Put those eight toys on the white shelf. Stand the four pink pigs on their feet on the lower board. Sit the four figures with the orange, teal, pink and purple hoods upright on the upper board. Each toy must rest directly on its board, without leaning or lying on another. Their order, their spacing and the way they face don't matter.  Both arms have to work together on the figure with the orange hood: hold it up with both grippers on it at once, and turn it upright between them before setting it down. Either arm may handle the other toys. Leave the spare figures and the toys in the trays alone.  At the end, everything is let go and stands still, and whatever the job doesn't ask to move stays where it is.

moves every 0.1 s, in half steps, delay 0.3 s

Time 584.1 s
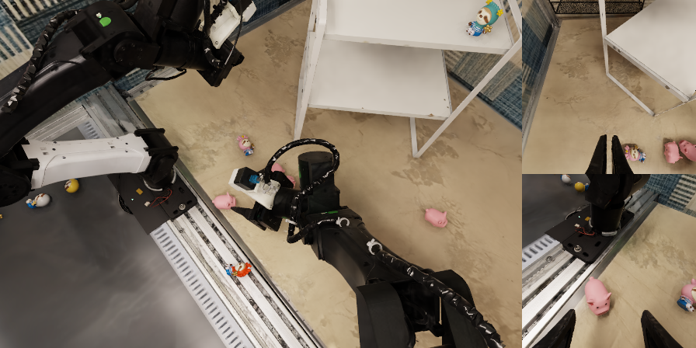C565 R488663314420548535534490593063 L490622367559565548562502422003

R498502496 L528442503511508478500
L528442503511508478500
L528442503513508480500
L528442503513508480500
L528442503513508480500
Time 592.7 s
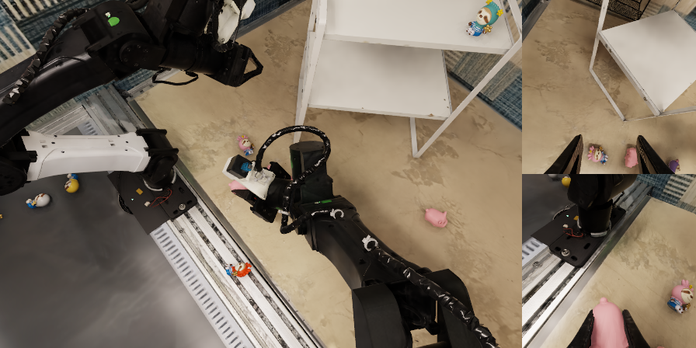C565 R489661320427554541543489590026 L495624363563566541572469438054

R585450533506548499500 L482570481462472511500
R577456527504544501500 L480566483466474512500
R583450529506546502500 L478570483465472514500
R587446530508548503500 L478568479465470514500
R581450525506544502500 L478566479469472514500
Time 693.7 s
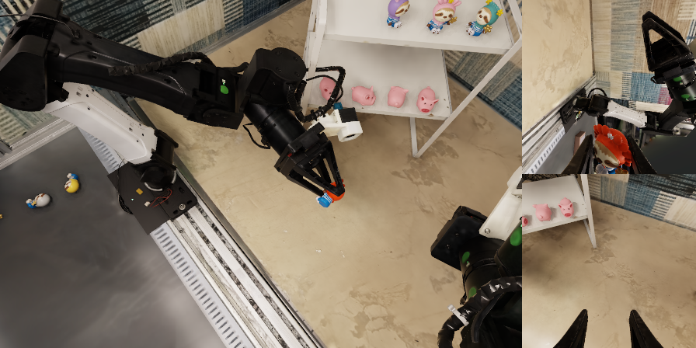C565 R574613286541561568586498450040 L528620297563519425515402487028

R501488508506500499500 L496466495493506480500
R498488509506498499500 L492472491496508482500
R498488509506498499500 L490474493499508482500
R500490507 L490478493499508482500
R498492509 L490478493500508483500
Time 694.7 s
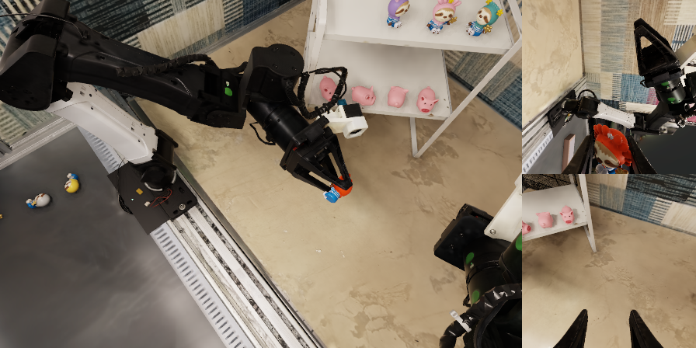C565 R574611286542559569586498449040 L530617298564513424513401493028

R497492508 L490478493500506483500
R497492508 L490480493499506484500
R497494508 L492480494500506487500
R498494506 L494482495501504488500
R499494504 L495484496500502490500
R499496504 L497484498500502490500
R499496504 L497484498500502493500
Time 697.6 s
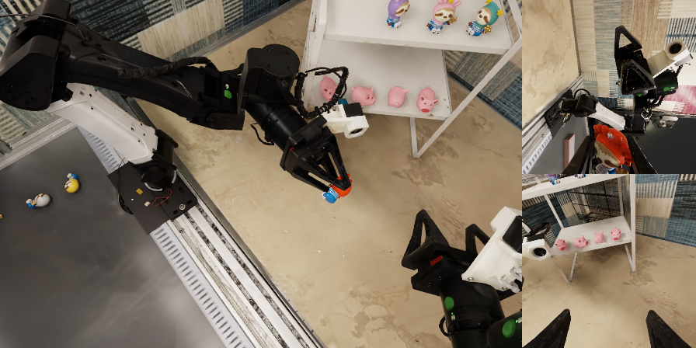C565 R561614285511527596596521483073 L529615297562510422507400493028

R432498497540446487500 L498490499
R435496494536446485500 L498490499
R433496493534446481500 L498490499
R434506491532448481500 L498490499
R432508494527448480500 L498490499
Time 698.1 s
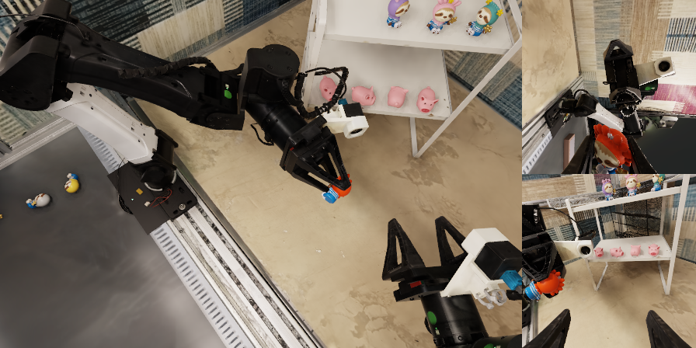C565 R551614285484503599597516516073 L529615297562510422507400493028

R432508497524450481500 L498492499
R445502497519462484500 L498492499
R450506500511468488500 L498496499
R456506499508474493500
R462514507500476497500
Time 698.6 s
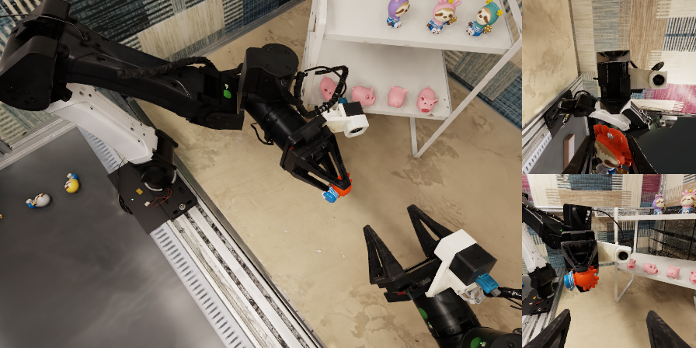C565 R542615287456492589590503544073 L529615297562509422506400493028

R471514508498480499500
R477508510497484500500
R479508512497486500500
R480510513493488502500
R482512514492488504500
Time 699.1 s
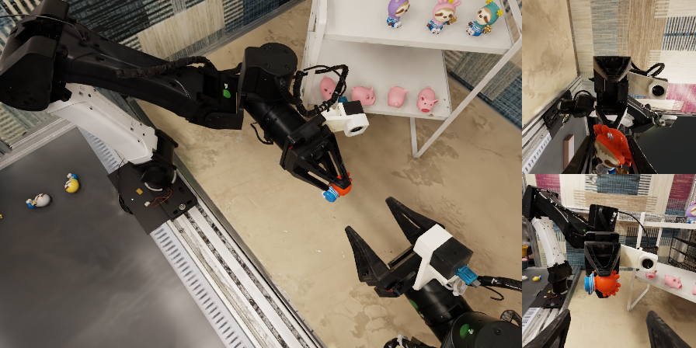C565 R536614288444490582583496556073 L529614297562508422505400493028

R486514509492490504500
R490518507492494504500
R493518502492496504500
R494516501492496504500
R496516502492496504500
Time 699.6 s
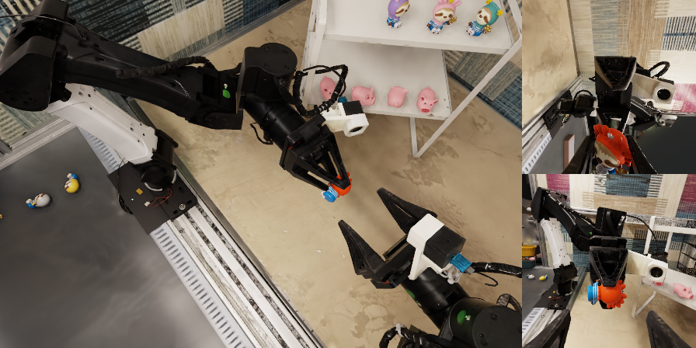C565 R534613290440490579580495560073 L529614297563508422505400493028

R496516502492496504500
R496516502492498504500
R496516502491498506500
R496516502491498506500
R496518502491498506500
R496518502491498506500
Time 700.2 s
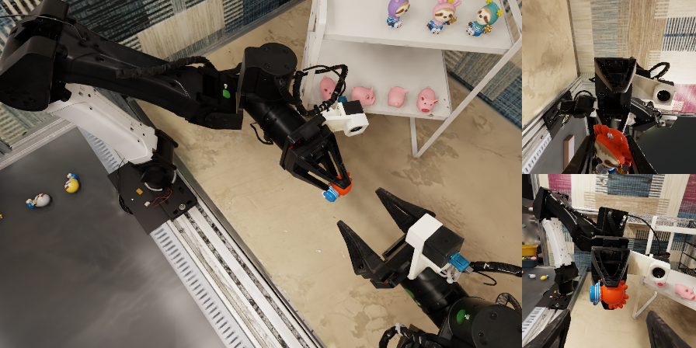C565 R534613290439490579579495561073 L529614297563508423505400493028

R496518502492498504500
R496516502492498504500
R496518502492498504500
R496516502492498504500
R498518503492498504500
R496518502492498504500
R496516502492498504500
R496518502492498504500
R498518503492498504500
R496518502492498504500
R498518503491498506500
R496518502491498506500
R496518502491498506500
R498518503492498504500
R498518503492498504500
R490510513495498504500
R484502521499498502500
R477504530
R480508537496502502500
R490516530493504502500
R494520531492506504500
R496526529489506504500
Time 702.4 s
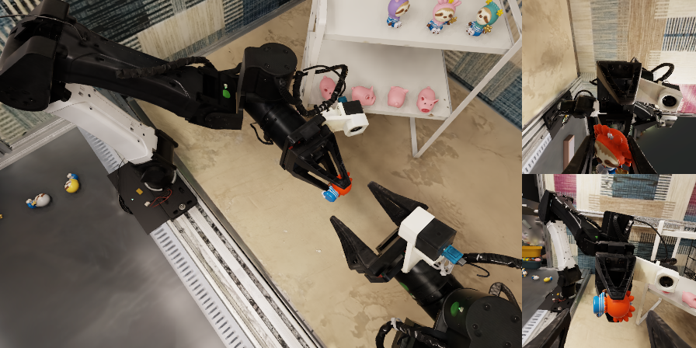C565 R530611292436488576577493564073 L529614297563508423505400493028

R493526530488506503500
R494524528488504503500
R495524526488504503500
R495528526488502503500
R494530525488502503500
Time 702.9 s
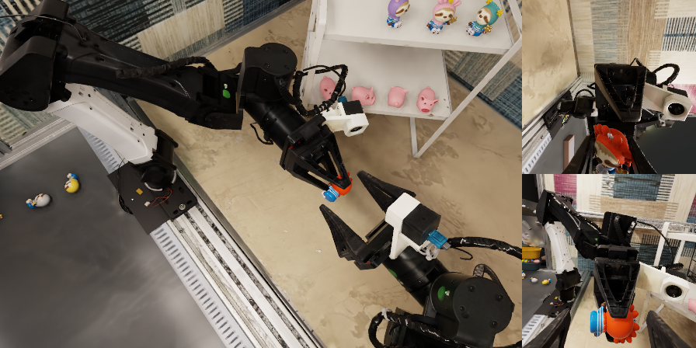C565 R527611296436488576577493564073 L529614297563508423505400493028

R493528522488500503500
R497524518489502502500
R500524513490502503500
R500524510490502503500
R501526508489502502500
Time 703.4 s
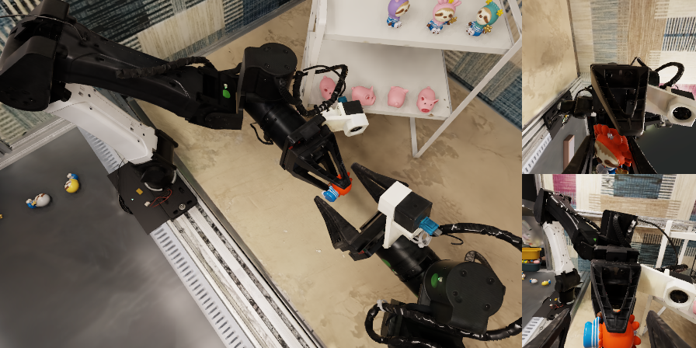C565 R526611299435489575576495565073 L529614297563508423505400493028

R500522507492502501500
R500522507492502501500
R500522507492502501500
R500522507492502501500
R500522507490502503500
R500522507490502503500
R500522507492502501500
R500522507492502501500
R500522507492502501500
R500522507492502501500
R500522507492502501500
R500522507490502503500
R500522507490502503500
R500522507492502501500
R500522507492502501500
R500522507492502501500
R500522507492502501500
R500522507490502503500
R500522507490502503500
R500522507492502501500
R500522507492502501500
R501518506492502501500
R499514504494502501500
R499518504492502501500
R500522507490502503500
R501522506490502503500
R501522506492502501500
R501522506492502501500
R500522507492502501500
R501522506492502501500
R501522506492502501500
R501522506490502503500
R501522506490502503500
R500522507492502501500
R501522506492502501500
R501522506492502501500
R500522507492502501500
R500522507490502503500
R501522506492502501500
R501522506492502501500
R500522507492502501500
R500522507492502501500
R501522506490502503500
R501522506492502501500
R501522506492502501500
R500522507492502501500
R500522507490502503500
R501522506490502503500
R500522507492502501500
R501522506492502501500
R499518504492502501500
R500514503494502501500
R501518506492502501500
R501522506490502503500
R501522506490502503500
R501522506492502501500
R501522506492502501500
R501522506492502501500
R501522506490502503500
R501522506490502503500
R501522506490502503500
R501522506492502501500
R501522506492502501500
R501522506492502501500
R501522506492502501500
R501522506490502503500
R499520504492502501500
R499518504493502502500
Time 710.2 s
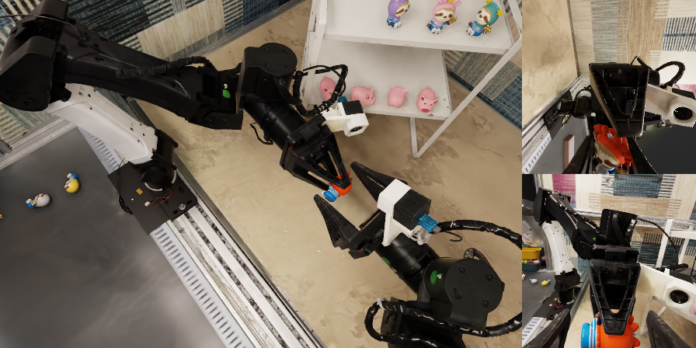C565 R526612299435489576576495565073 L529614297563508423505400493028

R499518504493502502500
R499516502494502501500
R499516502494500501500
R499516502494500501500
R499516502494500501500
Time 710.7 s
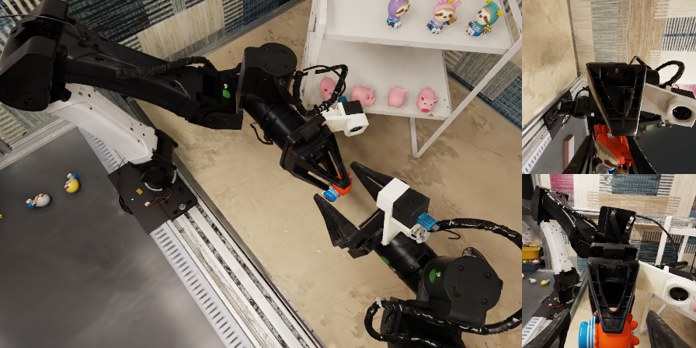C565 R526612300436490576577496564073 L529614297563508423505400493028

R499516502494500501500
R499516502494500501500
R499516502494500501500
R499514502494500501500
R497512500
R498508499
R498508499
R500506500
R501506498
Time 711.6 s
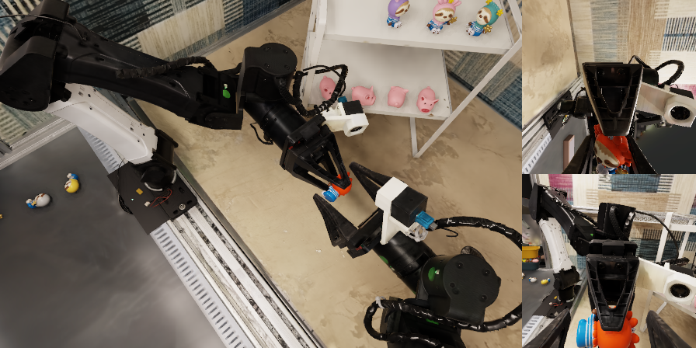C565 R526613300436491576577497564073 L529614297563508423505400493028

R501506498499500502495
R500506497499500502495
R500504497499500502492
R500504497500502500492
R500502497500502500492
R500504497499500502492
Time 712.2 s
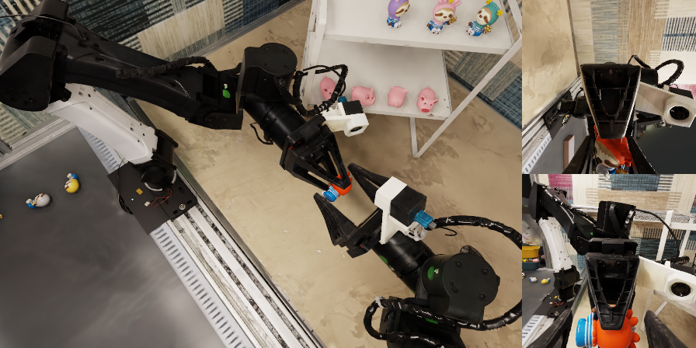C565 R526614300436491576577498564067 L529614297563508423505400493028

R500504497499500502492
R498504496499500502492
R498504496500500500492
R500502497500500500492
R500504497499500502492
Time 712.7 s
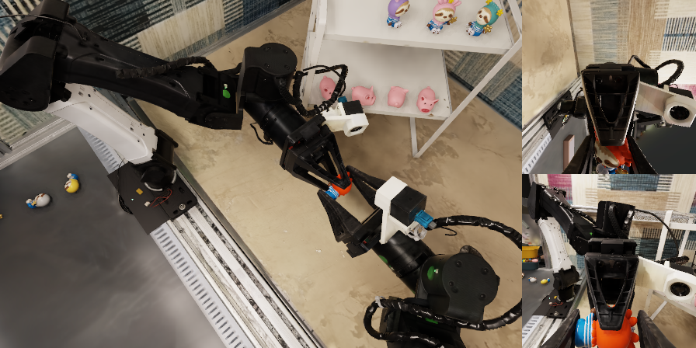C565 R526614300436491576577498564051 L529614297563508423505400493028

R500504497499500502495
R500504497499500502495
R500504497506502492506 L500500500509502492500
R500504497515504484500 L500500500515504484500
R500504497527506468500 L500500500527504468500
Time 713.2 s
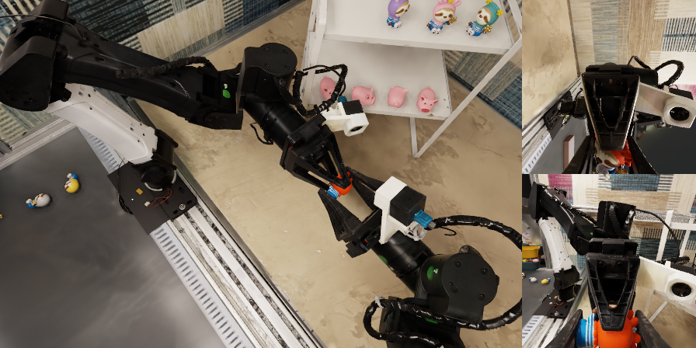C565 R526614300436491576577498564049 L529614297563508423505400493028

R500504497537506458500 L498500499536506455500
R500502497545508446500 L498500499545508446500
R500502497549508441500 L498500499550508440500
R500502497554508438500 L500500497552508437500
R501502496555510436500 L500498497553508435500
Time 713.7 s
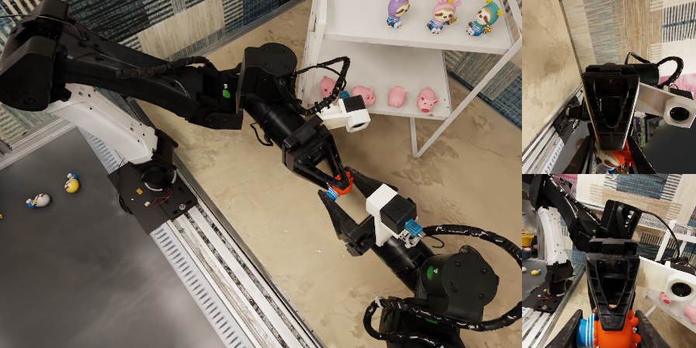C565 R526614300436491576576475560049 L529614297563508423487403479028

R501500496555510436500 L500498497555508433500
R501500496556510435500 L498498499555508433500
R501500496556510435500 L500498500555508433500
R501498496556510435500 L500498500554508431500
R501498496556508435500 L500498497554508431500
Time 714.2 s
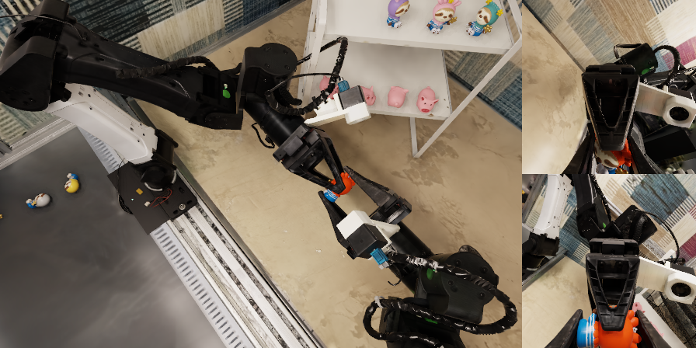C565 R526615300436492576560432542049 L529615297563508423452426453028

R501498496556508435500 L500498497554508431500
R501498496554508438500 L500498497552508434500
R499498494551508441500 L500498500549508437500
R499498494543506452500 L500498500541506448500
R499498494536504459500 L500498497534506458500
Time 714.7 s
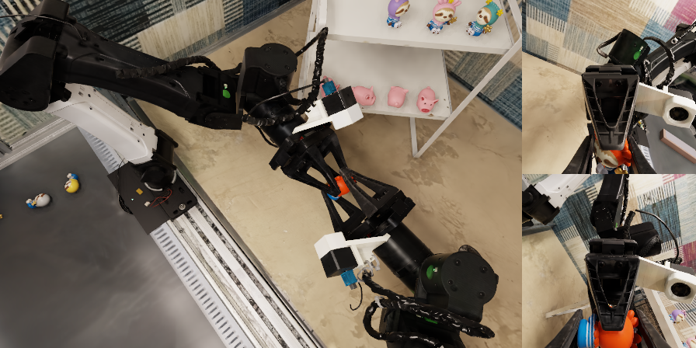C565 R526615301437492577525404511049 L529615297563508423427471438028

R499498494524502475500 L500496497523504472500
R499498494515500484500 L500498497513504482500
R499498494508500493500 L500498500507502490500
R499498494505500496500 L500498500505502494500
R499498494
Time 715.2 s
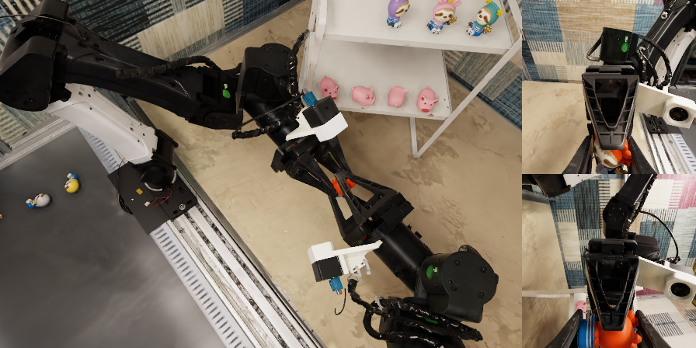C565 R526615301437492577506400494049 L529615297563508422422496437028

R499498494
R499498494
R499498494
R499498494
R499498494
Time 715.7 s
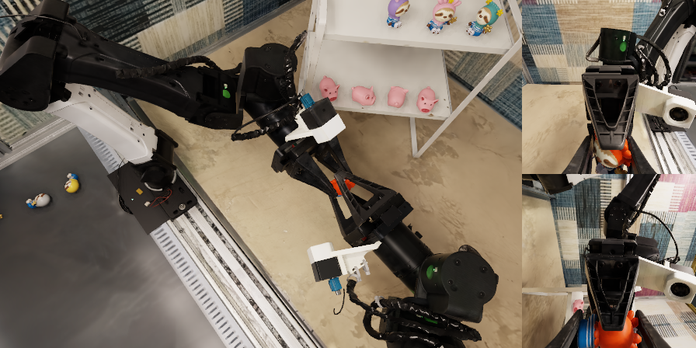C565 R526615301437492577504400493049 L529615297563508422422499437028

R499498494
R498498496
R498498496
R498498496
R498498496
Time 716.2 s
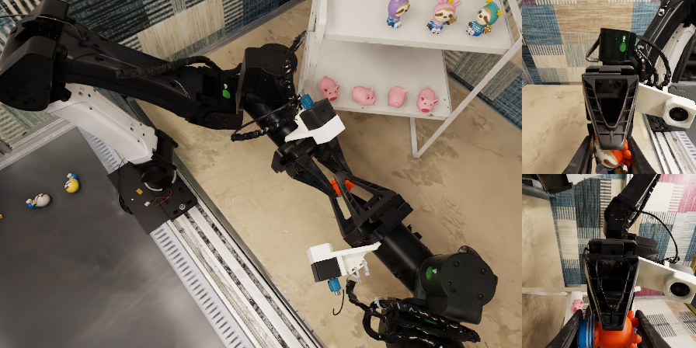C565 R526615301437491577504400492049 L529615297562508422422499437028

R500498497
R500498497
R500498497
R500496497
R500496497
R500498497
R498498496
R498498496
R498498496
hold
R498498499499498502524
R498498499499498502524
R498498499500498500516
L503500502
L503502502
